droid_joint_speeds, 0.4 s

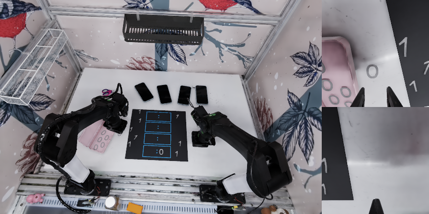R joints 25 83 52 -58 1 24, 207 -208 66, -1 0 -100, 1 -100 0, 0. L joints -19 95 59 -52 1 -2, 269 208 47, 1 -1 -100, -30 -95 1, 29. Camera -113 -13 872, 55 1 -83, 5 -100 2

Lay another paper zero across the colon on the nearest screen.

[0.00, 0.00, 0.00, 0.00, 0.00, 0.00, 1.00, 0.00, 0.00, 0.00, 0.00, 0.00, 0.00, 0.69]
